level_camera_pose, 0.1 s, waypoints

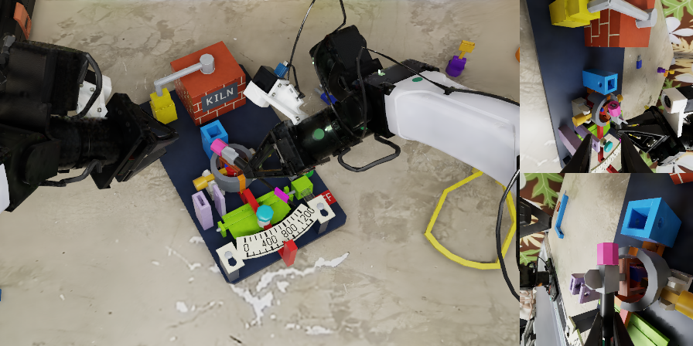R 6 622 327, -79 59 -17, 44 73 52, 11. L -112 576 342, 59 69 43, 59 -72 35, 27. Camera 709, 2 89 46, 100 -2 0
R501656332421559483544573552011 L472644336559569543559428535027

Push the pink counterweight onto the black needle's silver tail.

R500656332421561495552571548000 L465642331558570542571431515027
